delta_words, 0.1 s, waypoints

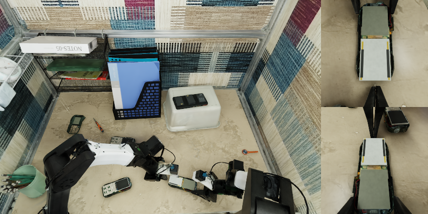R 158 859 275, -78 58 22, 28 1 96, 53. L 28 860 310, 56 81 -17, -28 -1 -96, 0. Camera 879, 1 77 64, 100 -1 0

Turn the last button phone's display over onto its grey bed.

R away 1 tipaway 0 close 9 L right 14 up 4 near 1 tipnear 2 ccw 1 tipright 6
